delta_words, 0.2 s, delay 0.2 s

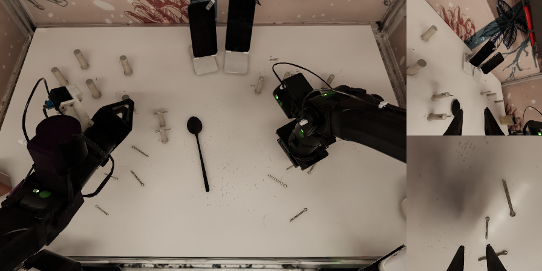R 211 652 272, 5 99 9, 48 6 -87, 26. L -161 509 316, 32 30 90, 59 -81 6, 25. Camera 700, -1 90 44, 100 1 0

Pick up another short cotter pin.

R right 7 down 5 near 15 tipnear 3 tipright 2 open 1 L right 0 open 1
